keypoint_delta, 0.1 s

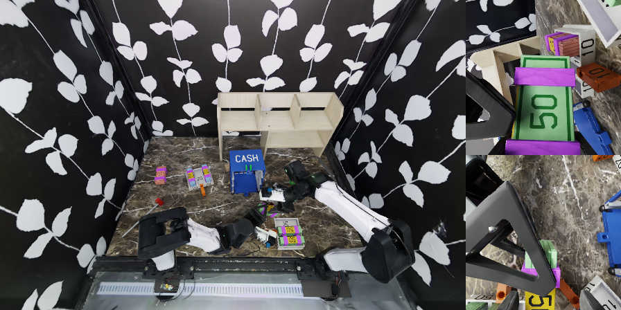R 161 737 342, -60 80 -1, -5 -2 100, 55. L 127 763 331, 64 24 73, -32 95 -3, 51. Camera 883, 1 77 64, 100 -1 0

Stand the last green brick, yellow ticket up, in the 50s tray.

R498515498503499488503505497 L500500500505485500494516499
